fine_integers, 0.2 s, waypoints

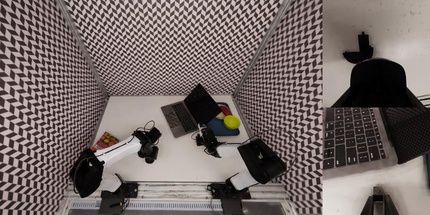R 329 -193 21, 71 11 -70, 16 -99 1, 13. L 175 138 69, 5 -8 -100, -18 -98 7, 58. Camera -105 48 874, 63 3 -78, 1 -100 -3
32884,-19266,2102,-28401,-2357,-11930,1330,17526,13814,6948,30488,-2676,846,5759

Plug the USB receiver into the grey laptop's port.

33937,-19279,2607,-28043,-2027,-12705,0,15917,15622,5583,31346,-2635,-207,1726
